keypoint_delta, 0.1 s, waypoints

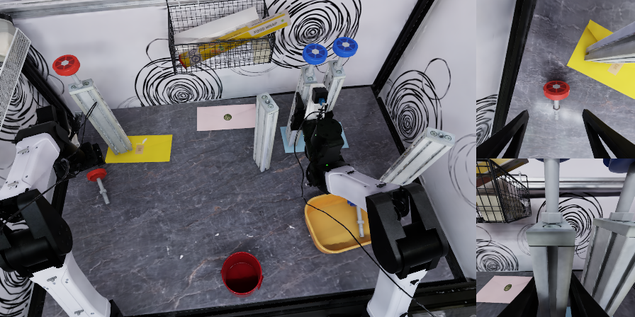R 176 623 555, -10 -6 99, 100 2 10, 37. L -458 763 409, -11 97 20, 89 0 46, 81. Camera 865, -1 87 50, 100 1 0

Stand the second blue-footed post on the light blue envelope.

R500507500477513498524512502 L500501499496500501503500506
